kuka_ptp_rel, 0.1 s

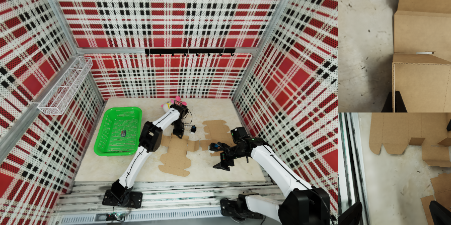R joints 11 71 51 -60 -33 -72, 206 -172 129, 5 57 -82, 100 -9 -1, 86. L joints -31 150 138 -81 17 66, 394 11 19, -19 -22 -96, -98 13 17, 1. Camera -119 70 855, 66 3 -75, 7 -100 2

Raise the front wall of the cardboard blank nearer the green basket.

R: GRIP(86.5)
L: PTP_REL {A1 -0.33, A2 -2.11, A3 -3.65, A4 2.84, A5 -0.75, A6 -0.43}
L: GRIP(0.0)
